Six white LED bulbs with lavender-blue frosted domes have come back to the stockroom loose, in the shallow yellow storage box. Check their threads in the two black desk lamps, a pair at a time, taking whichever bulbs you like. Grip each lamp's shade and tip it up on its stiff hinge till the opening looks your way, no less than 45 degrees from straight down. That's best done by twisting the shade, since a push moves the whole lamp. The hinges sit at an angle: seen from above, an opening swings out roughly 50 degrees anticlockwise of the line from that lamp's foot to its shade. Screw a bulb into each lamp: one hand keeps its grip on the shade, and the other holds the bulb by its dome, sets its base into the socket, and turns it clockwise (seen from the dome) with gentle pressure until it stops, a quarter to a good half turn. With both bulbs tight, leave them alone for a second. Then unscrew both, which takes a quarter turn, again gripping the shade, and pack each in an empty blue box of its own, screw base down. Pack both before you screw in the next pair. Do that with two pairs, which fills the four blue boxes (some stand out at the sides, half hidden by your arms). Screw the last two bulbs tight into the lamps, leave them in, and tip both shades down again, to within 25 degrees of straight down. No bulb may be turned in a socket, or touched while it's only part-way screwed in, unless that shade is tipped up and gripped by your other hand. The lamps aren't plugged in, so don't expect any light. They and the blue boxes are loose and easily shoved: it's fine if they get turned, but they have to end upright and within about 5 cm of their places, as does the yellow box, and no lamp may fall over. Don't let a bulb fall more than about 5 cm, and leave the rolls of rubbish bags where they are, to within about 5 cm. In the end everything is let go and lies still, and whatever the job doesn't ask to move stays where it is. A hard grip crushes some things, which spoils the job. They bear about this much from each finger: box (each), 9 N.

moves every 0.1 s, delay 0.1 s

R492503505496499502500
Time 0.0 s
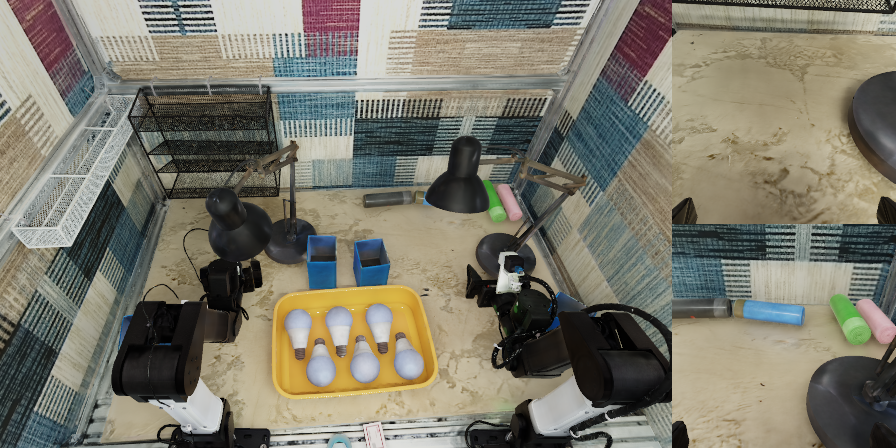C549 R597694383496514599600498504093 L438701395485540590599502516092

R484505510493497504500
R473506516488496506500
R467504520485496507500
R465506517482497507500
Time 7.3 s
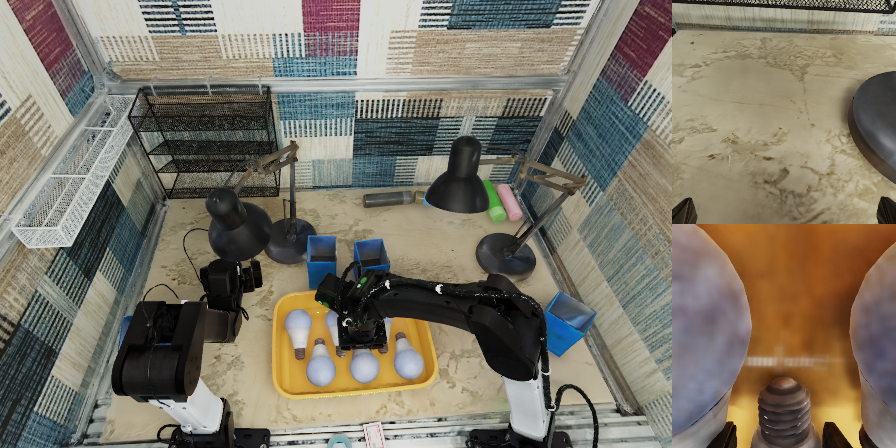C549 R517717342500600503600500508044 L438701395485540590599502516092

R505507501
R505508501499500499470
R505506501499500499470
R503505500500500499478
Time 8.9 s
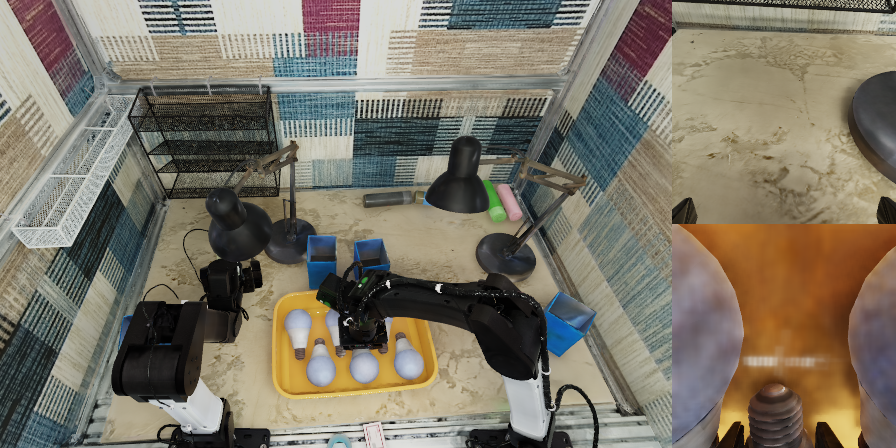C549 R518718342500600502600500508037 L438702394485540590599500516092

R499451507503504505490 L517489492511497481500
R496449513506508512490 L524480493514498477500
R495446517508512519490 L527471495517499475500
R494449520509515522490 L532465497517501475500
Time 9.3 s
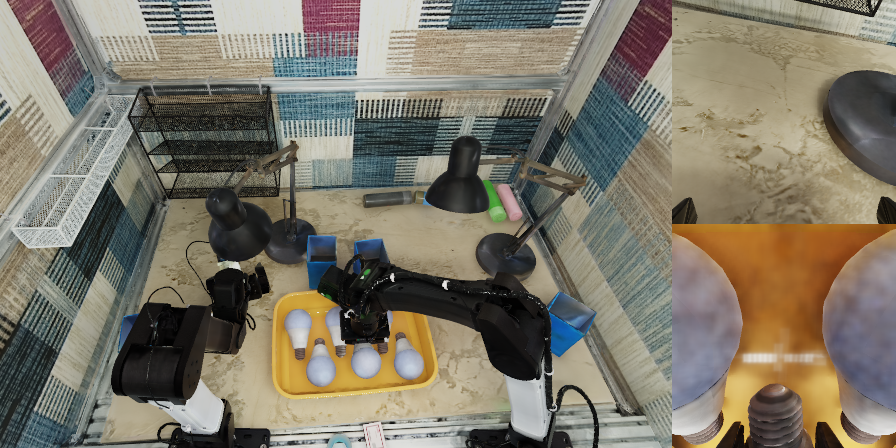C549 R519710344497600504600503504037 L445702390492536593597481516092

R493457521508515523490 L536464498516503476500
R491467517507512520490 L531469499513503481500
R491471519506512520490 L530470499511504482500
R492469522507512522490 L530471499509504482500
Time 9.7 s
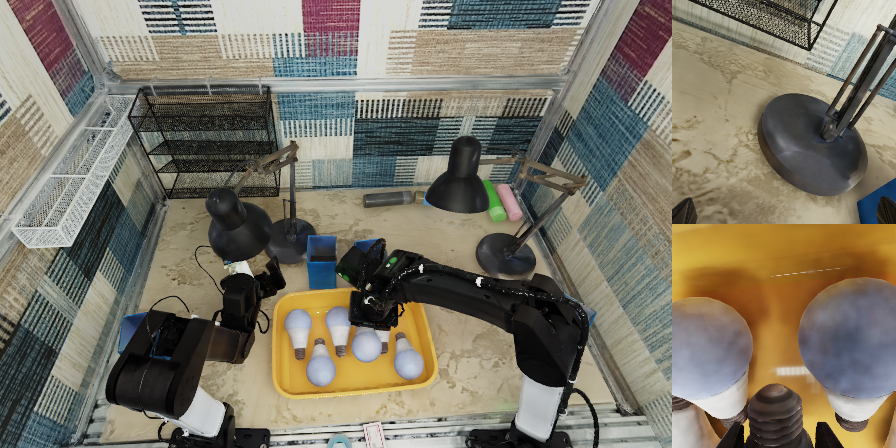C549 R520705350484598511598517492037 L457694389504525597592461507092

R492467522508511522490 L529472499508504483500
R494464526509512523490 L530468500508505481500
R493462528510513524490 L530464502508505479500
R492464524509511522490 L526464504508504482500
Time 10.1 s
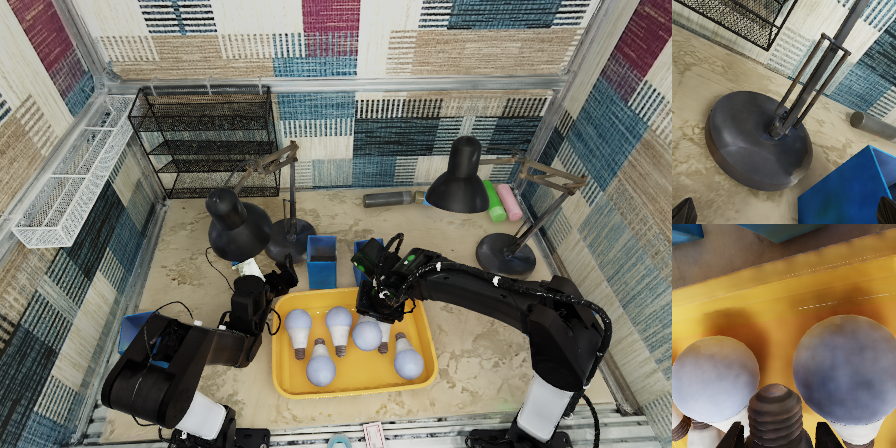C549 R522703355474595517594529483037 L465690388513521597586448500092

R495461525510512524490 L526461505507503479500
R498458526511512526490 L525461504506503476500
R503452527513513529490 L524465500503503473500
R505447529515514530490 L522470498500502471500
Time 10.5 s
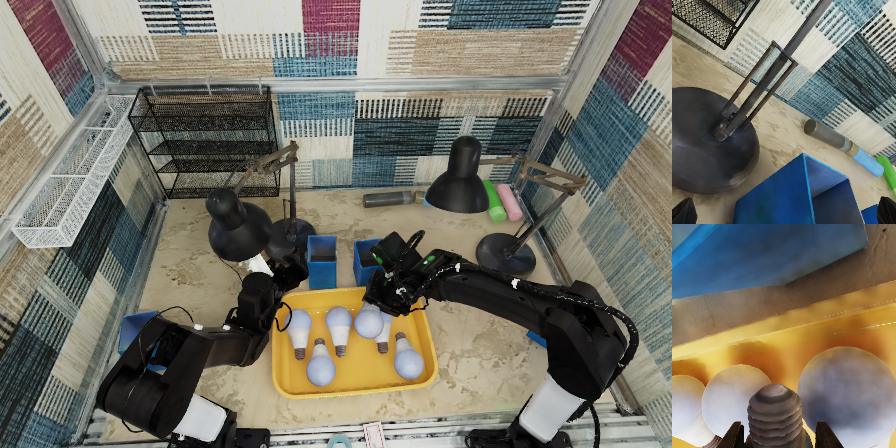C549 R525701361463589526586543473037 L474682388521513597574433493092

R506444530517514531490 L518479490497501471500
R506444530518513531490 L516485485494500471500
R509445530518512529490 L518489476493501472500
R511446530519512528490 L520495470492502474500
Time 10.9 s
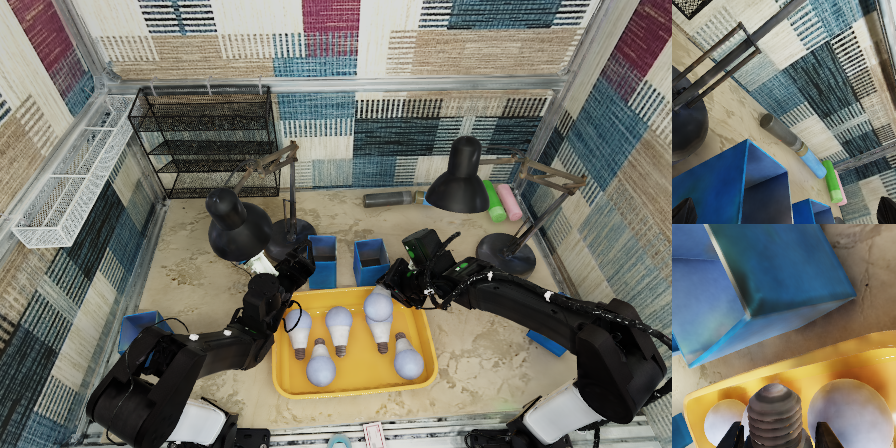C549 R533695369450576543568565465037 L482675383528507596549413492092

R504449524517508523490 L514502475493502481500
R505449521518507522490 L519501483493503483500
R507448520519507522490 L526498489493504484500
R510449517518507521490 L531495490494505485500
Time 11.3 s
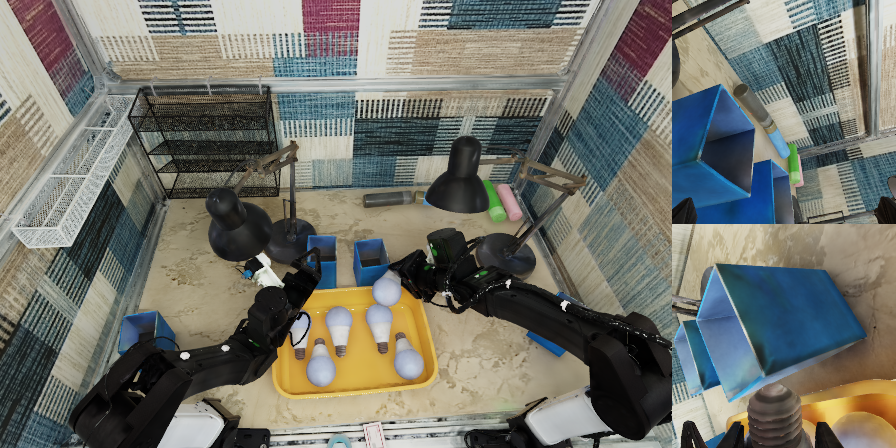C549 R538691375446564555554576465037 L489676375536507593532405495092

R513447517519508520490 L537492491494506485500
R513444516521507520490 L538488493495506484500
R513445514521506519490 L539486494495506484500
R512446512520505518490 L539485493494506483500
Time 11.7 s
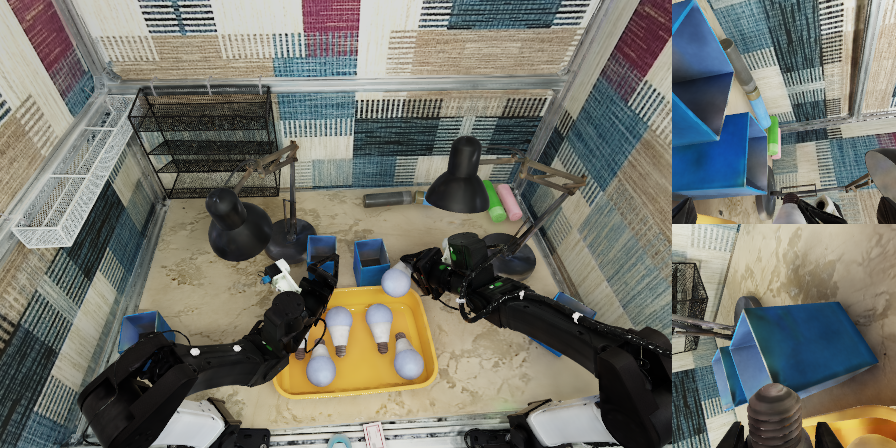C549 R545687379446552566541585467037 L502676371546509589519402500092

R510446510520504517490 L540483491494505483500
R508448508519503515490 L540482490494505483500
R505451506517502513490 L540484489494505483500
R502453505516501512490 L537486490493505483500
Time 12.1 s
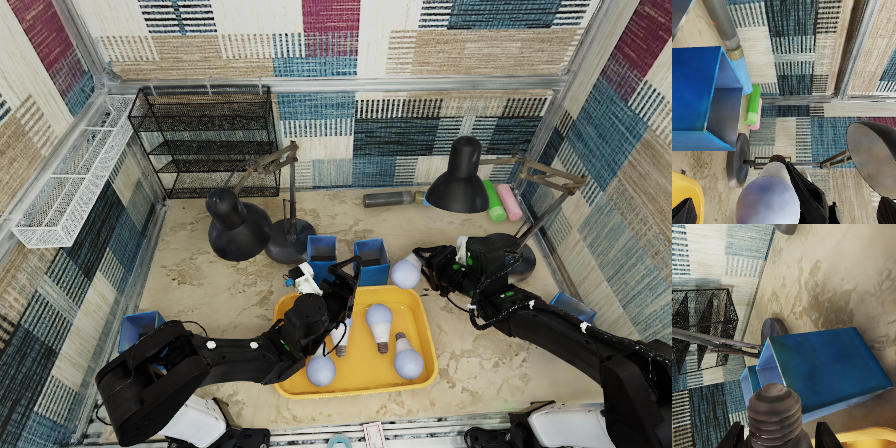C549 R550684381447541574532591472037 L515674367554507584505400505092

R500455503515500511490 L534486491494504484500
R499458502513499509490 L524486494496502487500
R498460501512499508490 L520485495496501489500
R496462501511498507490 L517486496497501490500
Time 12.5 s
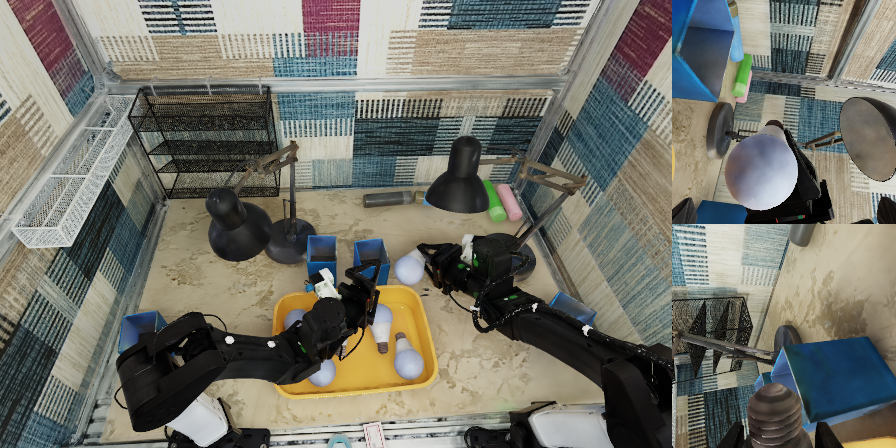C549 R551682382447537576529593475037 L524673364559506580494401512092

R496463501511498507490 L517487496497501491500
R496464500511498507490 L516491497497501493500
R496465500510498507490 L513491498498501493500
R496469500509498505490 L511490499499500494500
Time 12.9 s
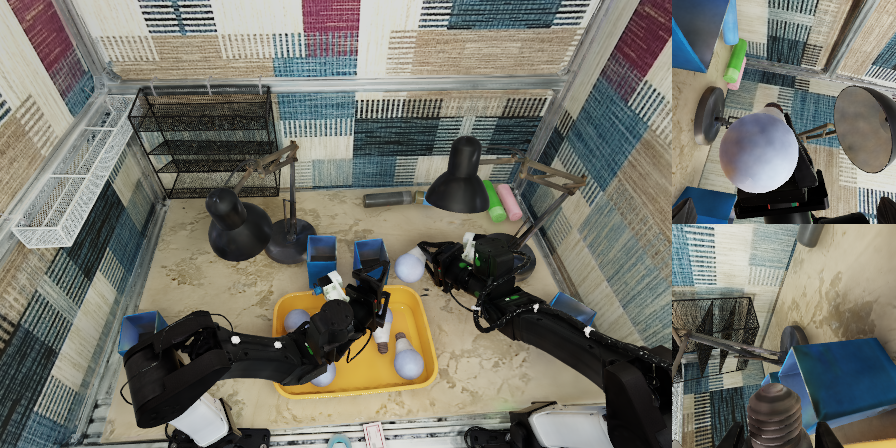C549 R551678382445532577526594479037 L528671362561505579488402515092

R497479501506499504490 L510490499499500495500
R498489502503500502490 L511489499499500495500
R499494502 L511489499499500494500
R499496502 L510492499499500495500
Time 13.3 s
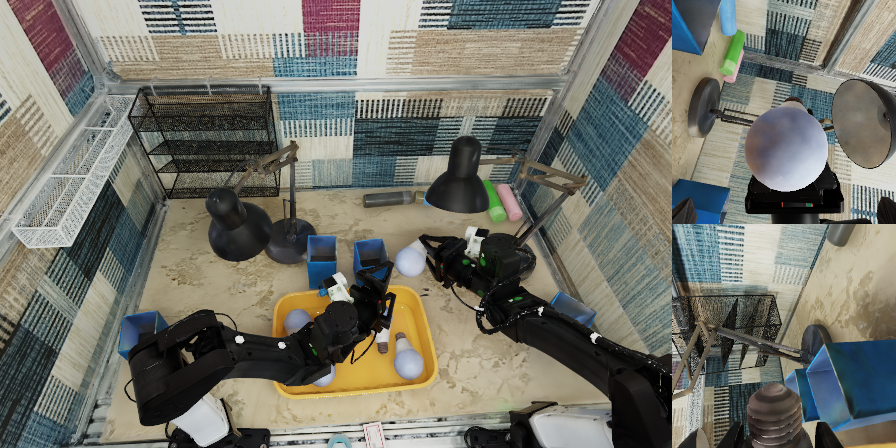C549 R550673382444527578523596484037 L530671361562504578486402516092

R499497501 L508494500499500496500
R500497501 L506492501500500497500
R500497501 L504490502500500497500
R501498501 L504490502
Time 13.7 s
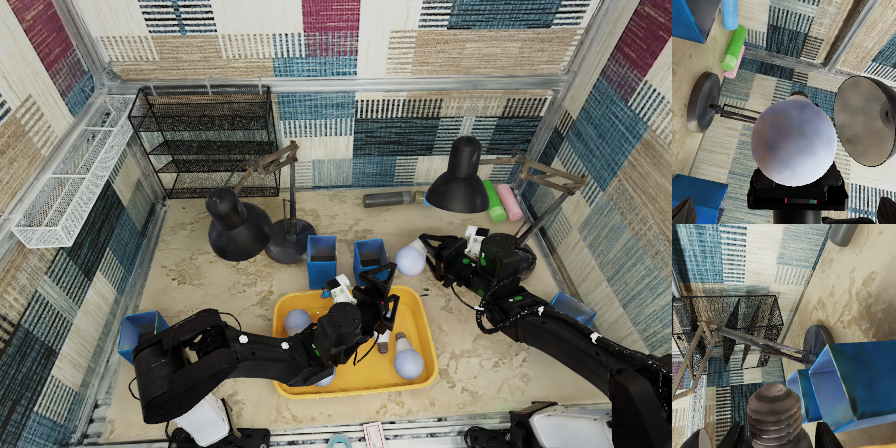C549 R550672382444526578522596484037 L532671360563504578484403518092

L504491502
R501502500 L504491502
R500502500 L503493502
R500502500 L501498501
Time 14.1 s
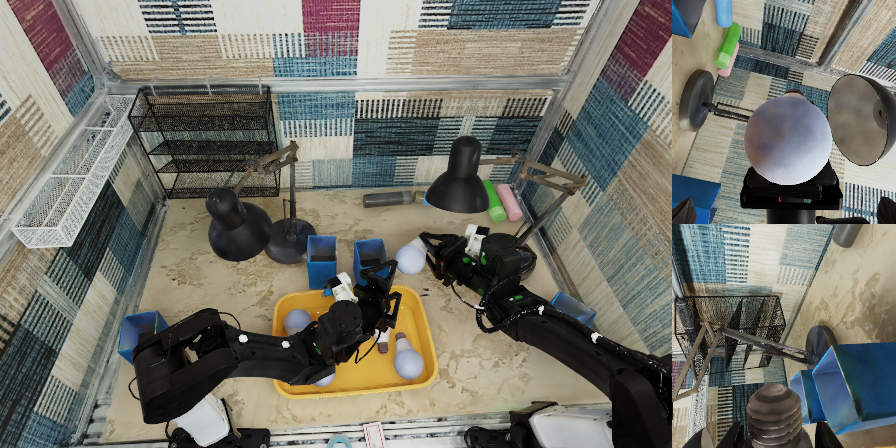C549 R550672383443525578522596485037 L532669361563502578482403517092

hold
R501502500 L500502500
R500502500
R500502500
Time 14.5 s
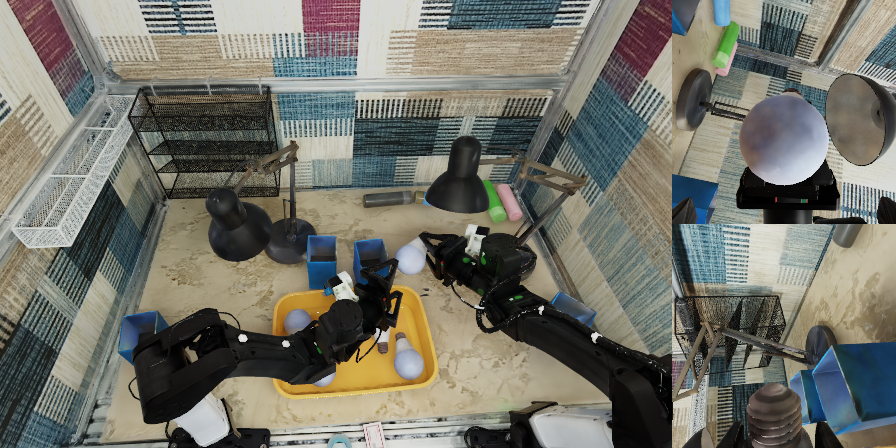C549 R550672383443525578522596485037 L533669361563502578482403518092

R500502500
hold
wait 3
L507499512500498500500
L512498521500496500500
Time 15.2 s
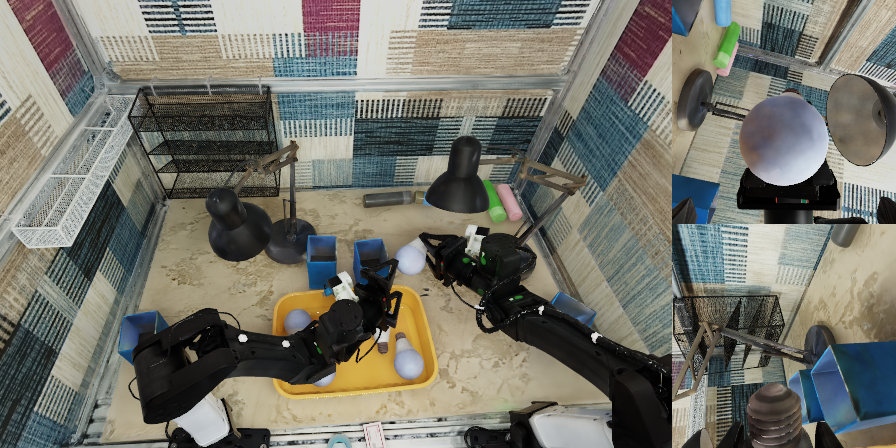C549 R550672382444526578522596484037 L533669361563503578482403518092

L513499522500496500500
L510502521500496501500
L507504519500496501500
L508504518500497501500
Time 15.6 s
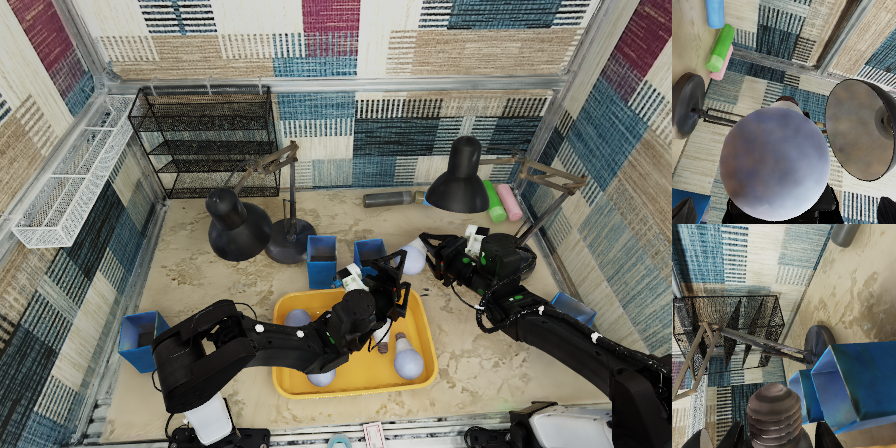C549 R550672382444526578522596484037 L538668367561502580481403517092

L507504516
L504503512
L503503510500498500500
L503504509
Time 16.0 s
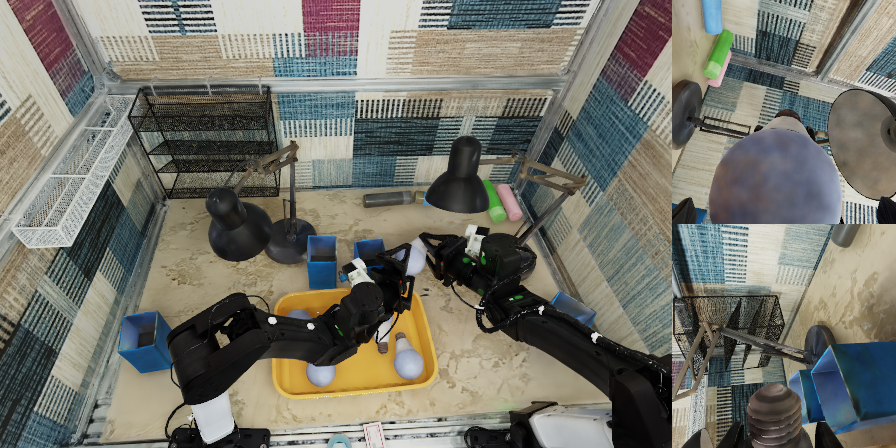C549 R550672382444526578522596484037 L541668371559502581481403516092

L503505510
L503504511
L503502511500498499500
L501500508
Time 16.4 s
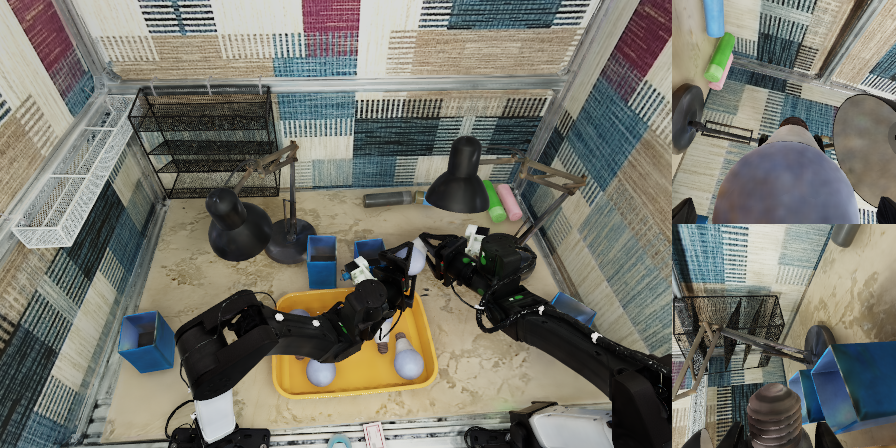C549 R550672382444526578522596484037 L542670373558503581481403517092

L500500505
L498501504
L498501503
L499501503501499500495
L499501503501499500495
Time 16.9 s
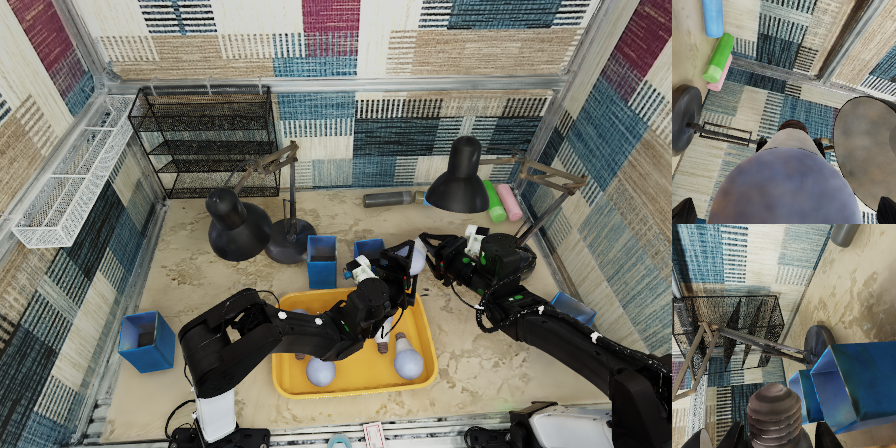C549 R550672382444526578522596484037 L543670373558502581481403517091

L499500503501499500490
L498499503501499500490
L499498502501499499490
L499498501501500500490
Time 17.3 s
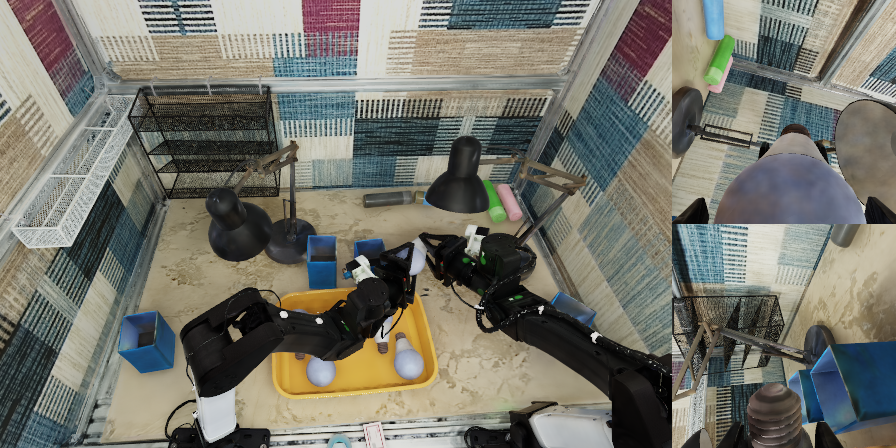C549 R550672382444526578523596484037 L542670374558502582480403516077

L500499500500500500490
L500500500500500500490
L500500500500500500490
L500499500500500500491
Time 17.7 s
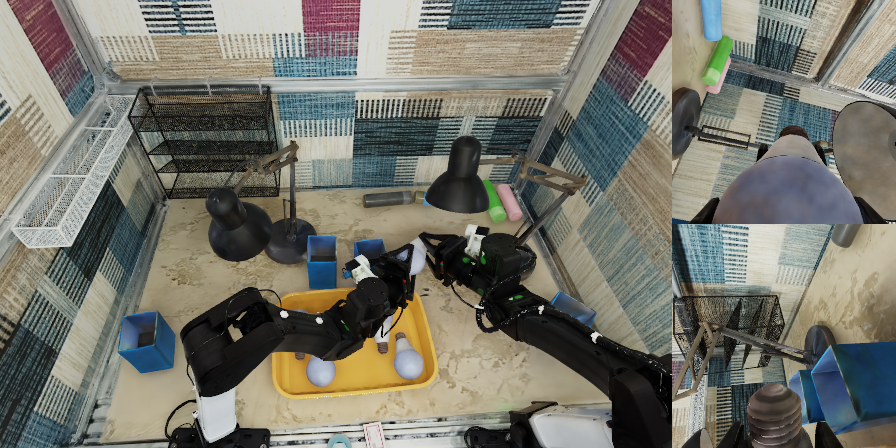C549 R550672383443526578523596484037 L542670374558502582480403516065

L500499500500500500492
L500499500500500500495
R500501499500500500520 L500499500500500500495
R500501499500500500520 L500500500500500500505
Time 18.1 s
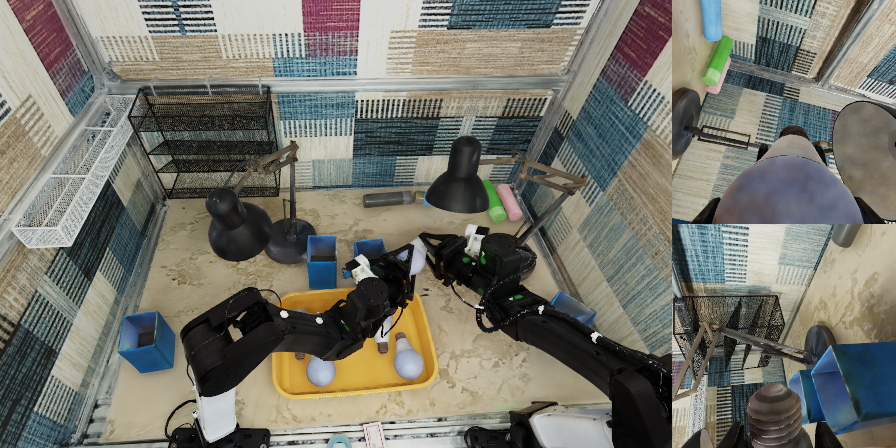C549 R550672383443526578523596484038 L542670374557502582480403516064

R500501499500500500516 L500499500
hold
R509497488
R517494476
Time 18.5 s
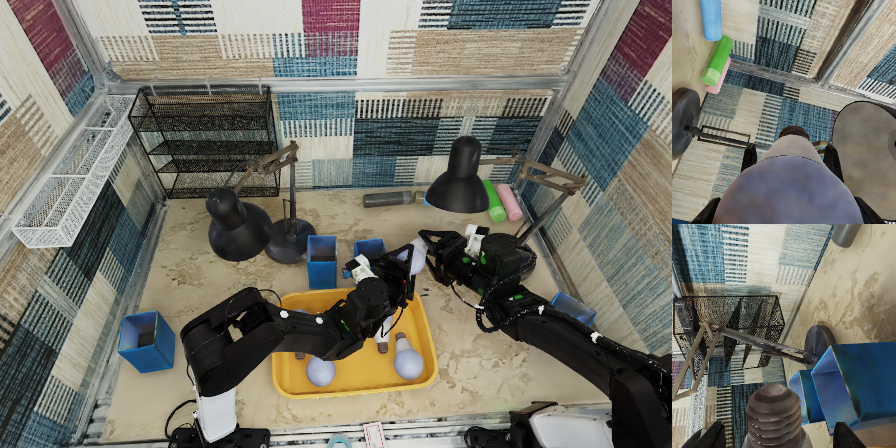C549 R550672382443526578523596485055 L542670374557502582480403516064

R521486469505499495500
R520483468508497489500
R514486475510496483500
R511490480511496480500
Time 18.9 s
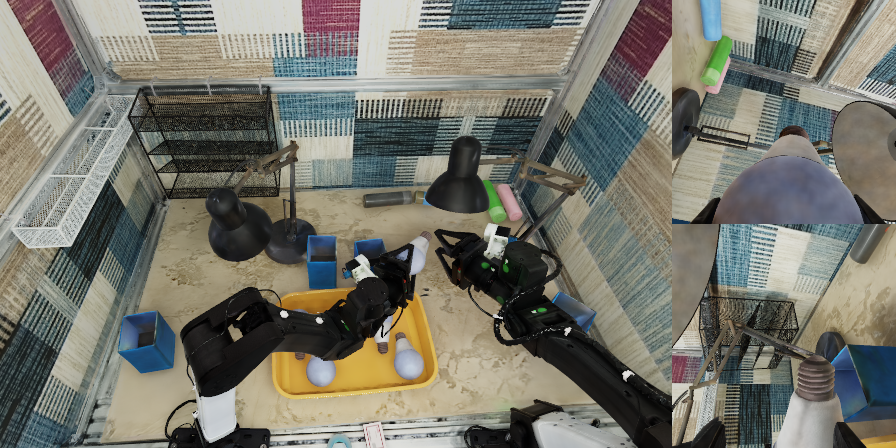C549 R558662375446519582528596496055 L542670374557502582480403516064

R510489484512497478500 L506489498504499498500
R510483485514497478500 L511478497508497496500
R513475488516499478500 L516468496511496493500
R516470490517501478500 L518464493513495491500
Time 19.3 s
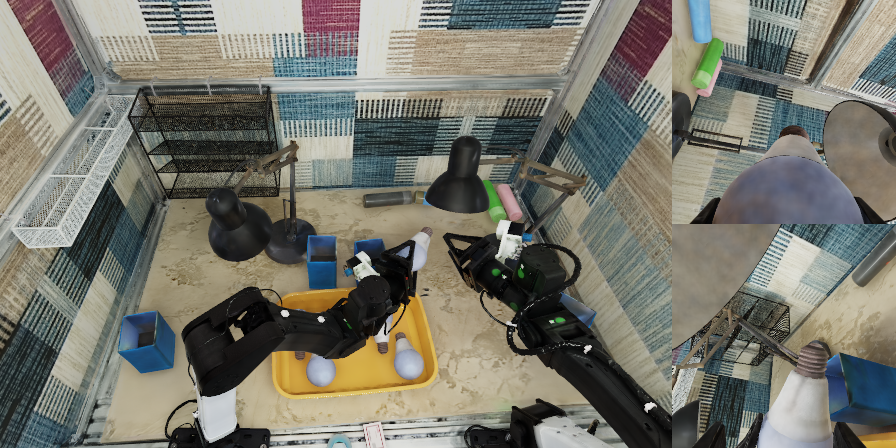C549 R561656371448518583546588510055 L544665375555496583477403510064

R520471495516504478524 L514470492511496492500
R523472498515506477524 L509475494509496493500
R527475502513509477513 L503484496506497495500
R530476505512511477500 L502492497504498497500
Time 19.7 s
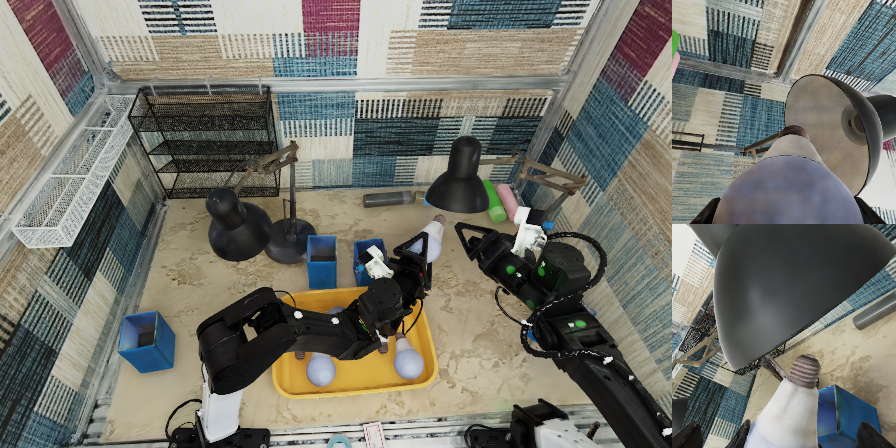C549 R568646371455512588564574523079 L548656374551484585470405500064

R530475508511512477500 L502498497
R528474510511512476500 L503502496
R519472516511508475500 L504502496
R511472520510505474500 L504502496
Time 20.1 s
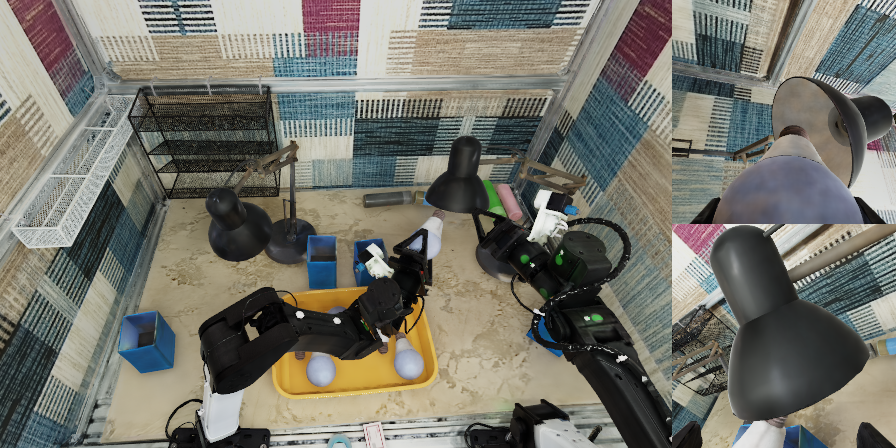C549 R576635374466508594580555524079 L547655374549482585469405498064

R502473524510502475500 L504502496
R497476523509500477500 L502501498
R496483519507500481500
R495484515507499485500
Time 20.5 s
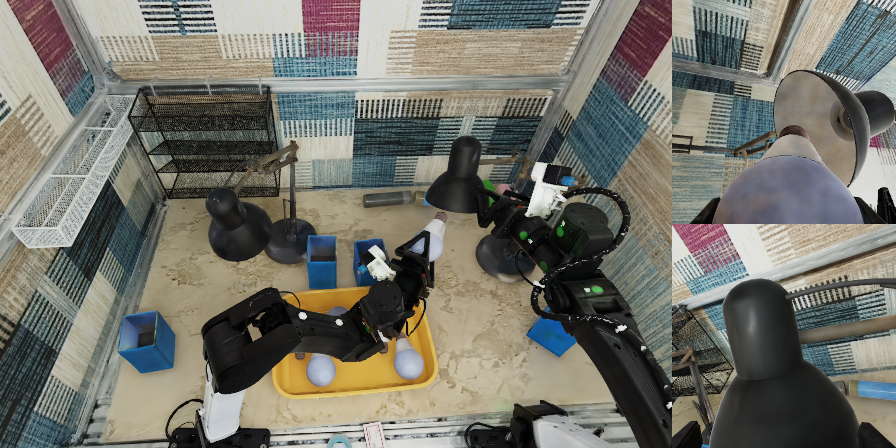C549 R577628383469508595591533527079 L548655373550482585469405498064

R493485512507499488500
R493486511506499490500
R494486509506499492500
R496487506505499494500
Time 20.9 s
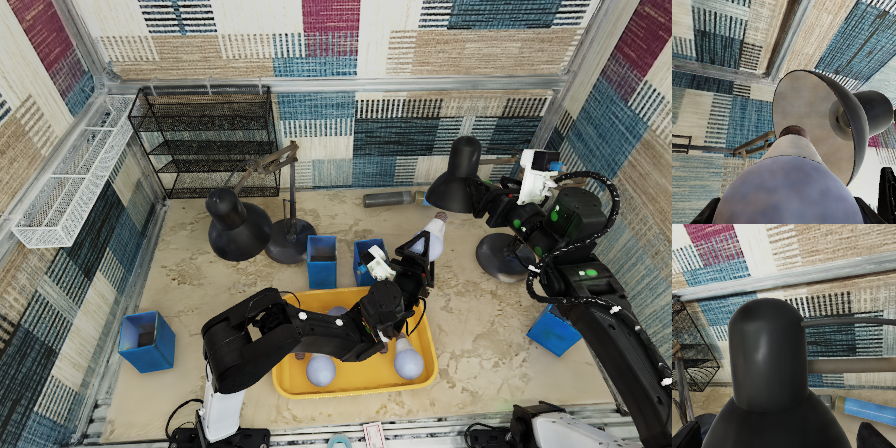C549 R575625387468507595593521530079 L548655373550481585469405497064

R496488505505499496500
R495489506504499497500
R494490507504499497500
R494489507504499497500
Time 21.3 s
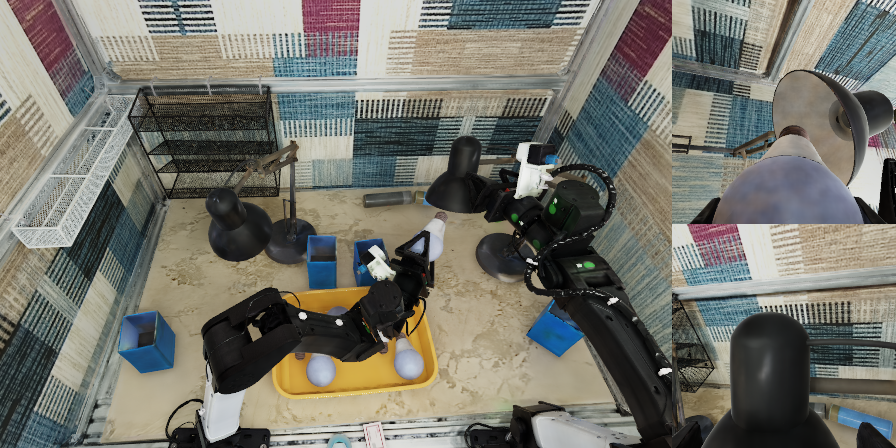C549 R574624389468506594594516531079 L548655373550481585469405497064

R496490505504499498500
R497491502503500499500
R498492500
R498492499
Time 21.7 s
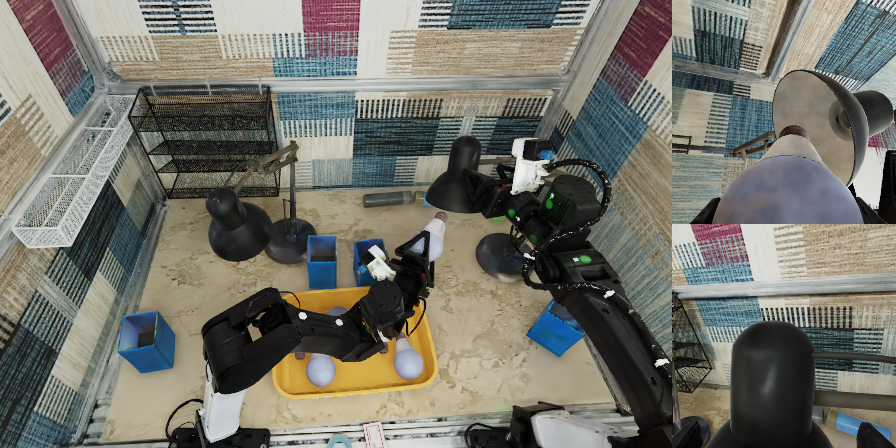C549 R574623391467506594594514532079 L548655373550481585469405497064

R498493500
R498494500
R499495500
R500497500
